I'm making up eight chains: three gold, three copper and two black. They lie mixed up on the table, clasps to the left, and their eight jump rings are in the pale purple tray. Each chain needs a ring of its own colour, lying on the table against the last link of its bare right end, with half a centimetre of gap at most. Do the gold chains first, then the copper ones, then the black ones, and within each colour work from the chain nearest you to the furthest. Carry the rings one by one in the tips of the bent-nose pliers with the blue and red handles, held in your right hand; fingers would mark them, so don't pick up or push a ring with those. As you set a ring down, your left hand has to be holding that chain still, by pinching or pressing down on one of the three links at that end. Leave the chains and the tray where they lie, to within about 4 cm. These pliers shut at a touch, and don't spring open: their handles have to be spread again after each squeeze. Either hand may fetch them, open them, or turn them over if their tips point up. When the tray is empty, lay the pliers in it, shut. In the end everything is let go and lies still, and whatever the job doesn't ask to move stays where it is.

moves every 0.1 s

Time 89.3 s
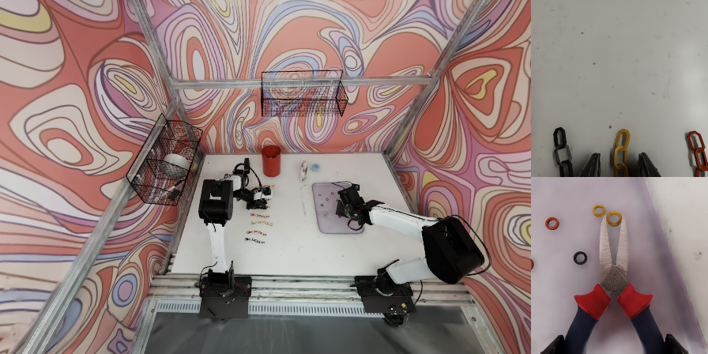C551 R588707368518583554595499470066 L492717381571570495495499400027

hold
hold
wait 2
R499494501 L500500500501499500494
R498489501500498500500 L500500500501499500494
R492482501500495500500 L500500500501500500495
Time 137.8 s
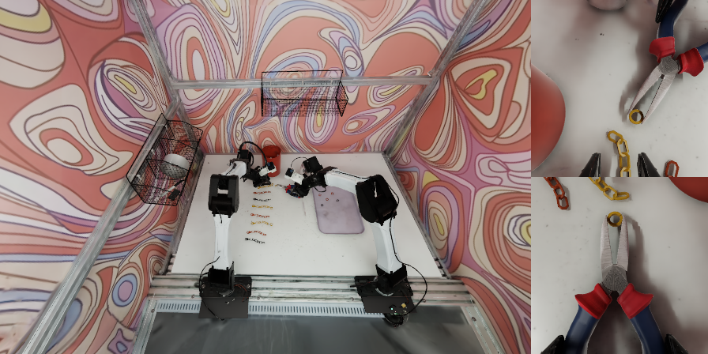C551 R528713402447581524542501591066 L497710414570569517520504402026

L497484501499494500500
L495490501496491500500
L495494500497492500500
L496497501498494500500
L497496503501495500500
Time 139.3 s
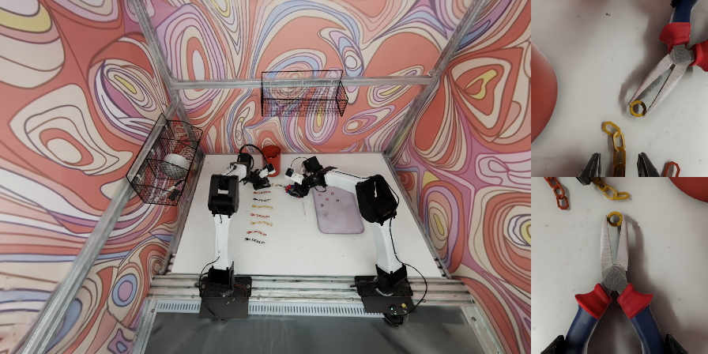C551 R528713402447581524542501591066 L496715413568571518529497404026

L498493504
L498493502
L499493502
L500493501
L500493502
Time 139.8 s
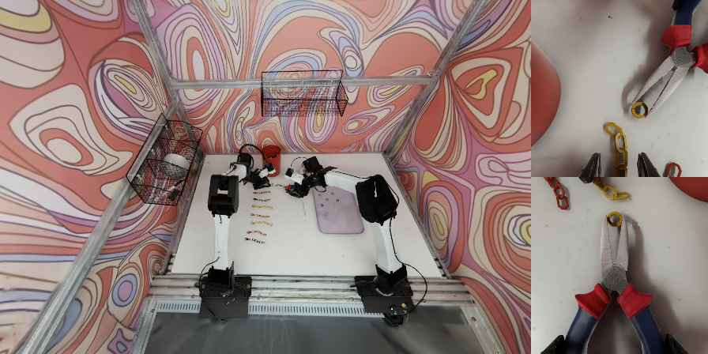C551 R528713402447581524542501591066 L496714414568570520529498404026

L500495501
hold
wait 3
L500500500499499500500
L501500500499497500500
L501500500499494500500
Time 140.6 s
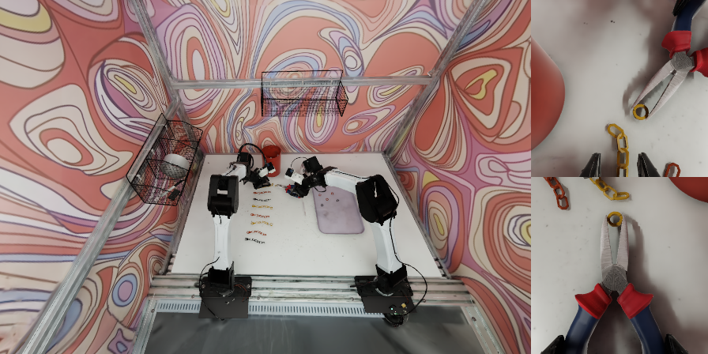C551 R528713402447581524542501591066 L496713414568570521531498405026

L502501499500491501500
L502500501501488501500
L504500503501487501500
L506501505502488500500
L506504506502489500500
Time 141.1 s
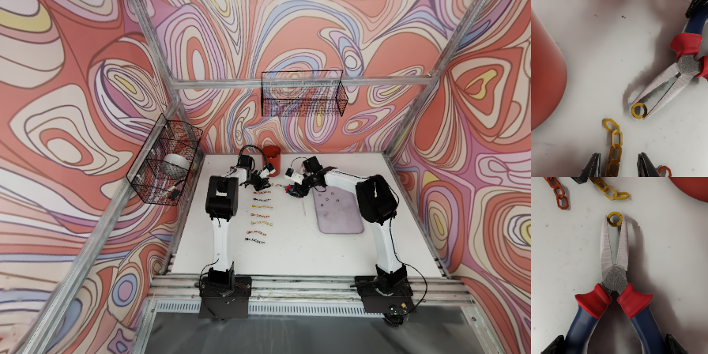C551 R528713402447581524542501591066 L496713412565571529544497410026

L504507506502492500500
L503507506502495500500
L503504506502497500500
L503504504
L503504502
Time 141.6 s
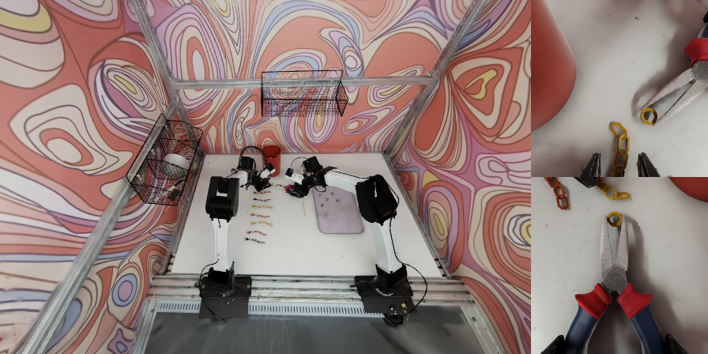C551 R528713402447581524542501591066 L496714414563570533549497413026

L503505500
L503506499
L503506499
L503505500
L502503500
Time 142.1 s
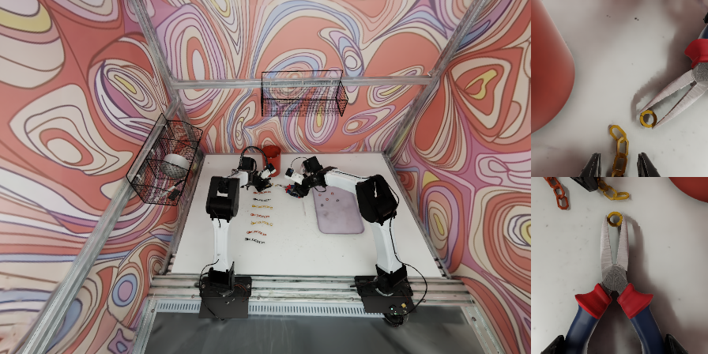C551 R528713402447581524542501591066 L497715414563570534549498413027

L500503500
L499504500
L499505500
L499506499
L499507499
L499508499
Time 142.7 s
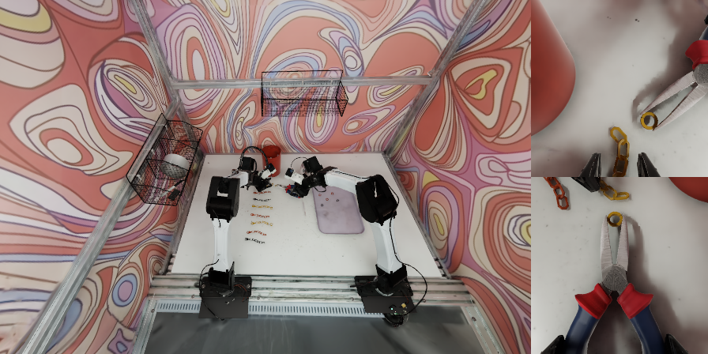C551 R528713402447581524542501591066 L497715414563570534549499413027

L499508499
L499508499
L499509499
L499510498
L499510498
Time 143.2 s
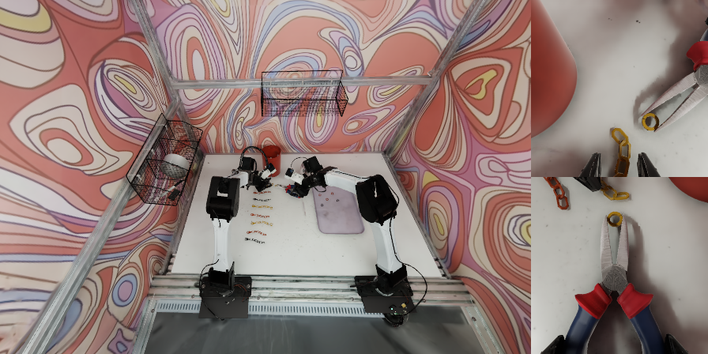C551 R528713402447581524542501591066 L497715414563570535549500413027

L499510498
L499509498
L499509498
L499509498
L499509498
L499508498
L499505499
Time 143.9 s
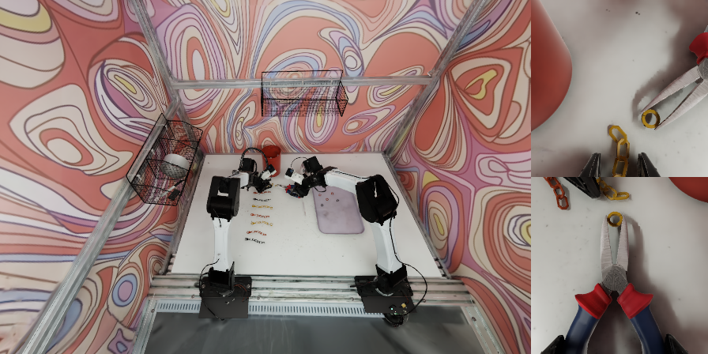C551 R528713402447581524542501591066 L497717414563570534549498413027

hold
hold
hold
L500499500500500500494
L500499500501500500494
hold
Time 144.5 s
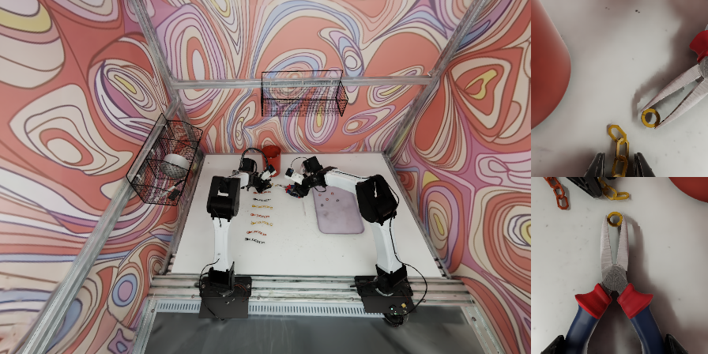C551 R528713402447581524542501591066 L497717414563570534549498413021

hold
hold
hold
hold
hold
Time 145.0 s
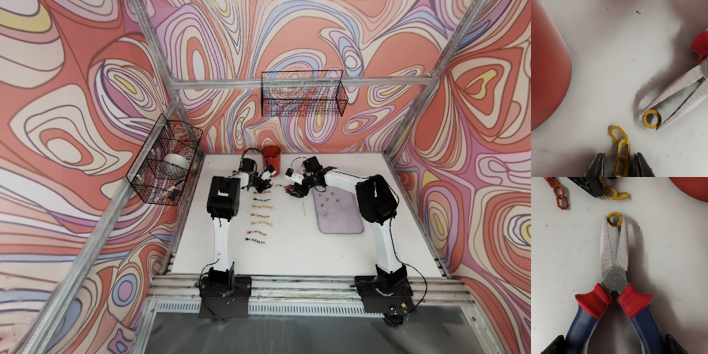C551 R528713402447581524542501591066 L497717414563570534549499413021

hold
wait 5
L499499499499500501494
L500500499499500501494
L500500499499500501490
L500500499499500500492
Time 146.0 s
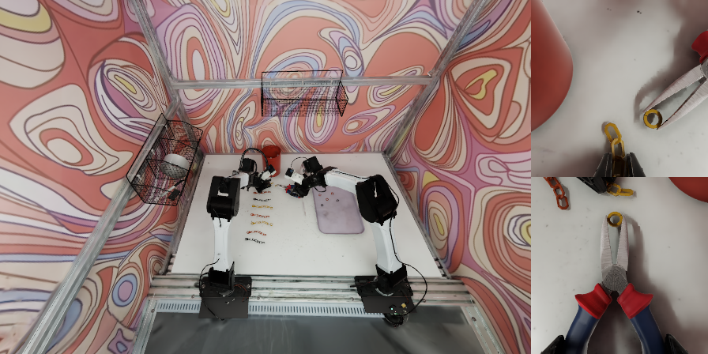C551 R528713402447581524542501591066 L497717414563570535549499413010

hold
hold
hold
hold
hold
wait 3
